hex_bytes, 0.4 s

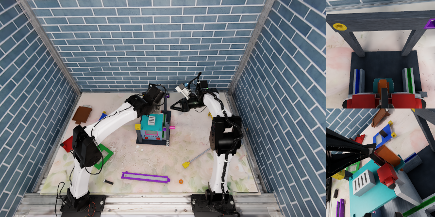R 46 671 551, -93 37 7, 29 60 74, 24. L -69 667 554, 4 73 68, 100 2 -8, 5. Camera 875, -1 78 63, 100 2 0

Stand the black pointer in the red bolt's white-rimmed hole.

8008047FB800800800BEC7FF8027FC7FD7F281CFFF
